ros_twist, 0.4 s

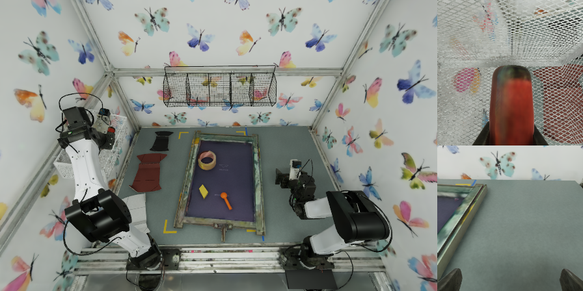R 360 -291 90, 95 3 -33, 3 -100 0, 94. L 386 506 302, 63 25 -73, 0 -95 -32, 33. Camera -112 48 870, 63 0 -78, -1 -100 0

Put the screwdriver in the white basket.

right_twist: {linear: {x: 0.000, y: 0.000, z: 0.000}, angular: {x: 0.00, y: 0.00, z: 0.00}}
right_gripper: {position: 0.094}
left_twist: {linear: {x: 0.001, y: 0.000, z: 0.000}, angular: {x: 0.00, y: 0.01, z: 0.00}}
left_gripper: {position: 0.047}
